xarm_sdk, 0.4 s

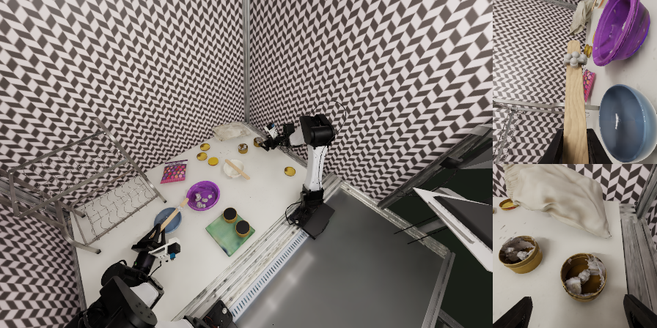R 435 -489 61, 88 16 -45, 15 -99 -6, 91. L 351 227 126, 65 -75 -9, -25 -10 -96, 19. Camera -33 141 765, 45 -45 -77, -71 -71 0
right.set_servo_cartesian([435.3, -488.9, 61.4, -172.9, -63.1, 2.5])
right.set_gripper_position(815)
left.set_servo_cartesian([351.2, 227.1, 125.7, -95.2, -14.9, -137.9])
left.set_gripper_position(174)

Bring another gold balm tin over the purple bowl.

right.set_servo_cartesian([443.4, -494.9, 79.0, -179.2, -67.3, 8.1])
right.set_gripper_position(824)
left.set_servo_cartesian([351.2, 227.0, 125.5, -95.3, -15.0, -137.8])
left.set_gripper_position(0)
